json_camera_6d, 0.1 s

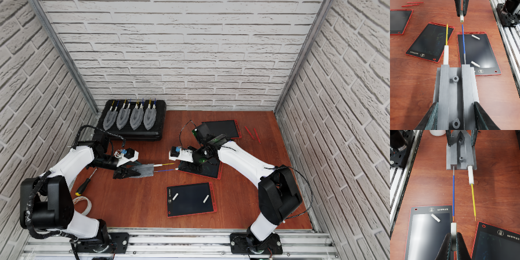R -57 158 817, -70 49 52, -7 -77 64, 5. L -245 168 832, 81 33 48, 7 77 -64, 42. Camera 910, 1 -63 -78
{"right": {"position": [-0.057, 0.158, 0.817], "rotation": [-0.711, -0.410, -0.572, -0.067, -0.769, 0.635], "gripper": 0.005}, "left": {"position": [-0.245, 0.168, 0.832], "rotation": [0.579, -0.553, -0.599, 0.071, 0.766, -0.638], "gripper": 0.042}}

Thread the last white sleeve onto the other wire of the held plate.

{"right": {"position": [-0.062, 0.159, 0.818], "rotation": [-0.711, -0.410, -0.571, -0.068, -0.768, 0.636], "gripper": 0.000}, "left": {"position": [-0.245, 0.168, 0.832], "rotation": [0.579, -0.552, -0.600, 0.071, 0.768, -0.637], "gripper": 0.000}}
